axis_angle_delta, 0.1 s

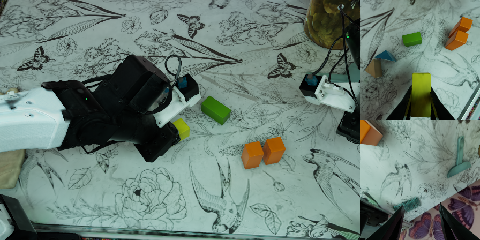R 224 -290 132, 23 -20 -95, 85 -43 30, 64. L 208 50 92, 35 -47 -81, -80 -61 1, 29. Camera -133 16 689, 53 3 -85, 5 -100 0

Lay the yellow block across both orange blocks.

right position: 1.6 -4.2 0.3; rotation: 0.57 -0.60 -0.56 15.7; gripper: 6.5
left position: -0.2 -7.5 2.1; rotation: 0.06 0.01 -1.00 10.0; gripper: 1.8
